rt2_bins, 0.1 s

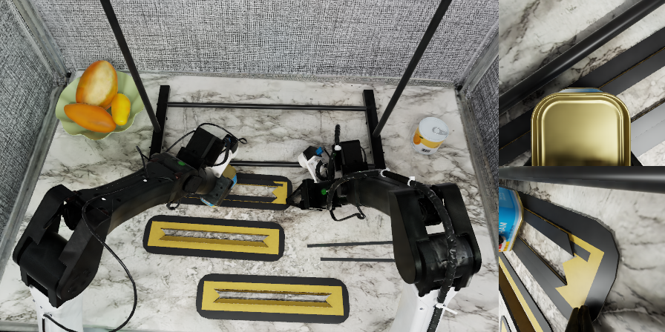R 369 -131 15, 15 71 -69, 23 -70 -67, 0. L 400 48 38, 38 -25 -89, -58 -82 -1, 54. Camera -42 -30 893, 50 0 -87, 1 -100 0

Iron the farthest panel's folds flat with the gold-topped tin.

0 128 128 128 128 128 128 255 128 119 128 128 128 128 137
